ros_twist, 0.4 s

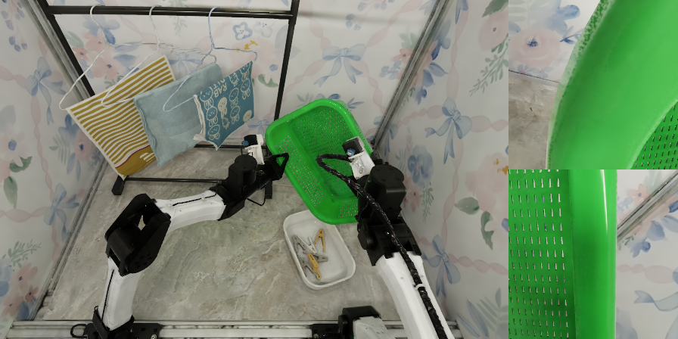R 338 -338 359, 95 -28 -14, -11 -73 67, 17. L 450 -137 237, 73 -68 -8, -43 -53 73, 16. Camera -127 -46 882, 63 0 -77, 0 -100 1

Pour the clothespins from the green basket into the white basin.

right_twist: {linear: {x: 0.086, y: -0.036, z: 0.023}, angular: {x: 0.23, y: 0.39, z: -0.01}}
right_gripper: {position: 0.000}
left_twist: {linear: {x: 0.045, y: -0.009, z: 0.042}, angular: {x: 0.23, y: 0.38, z: -0.01}}
left_gripper: {position: 0.000}
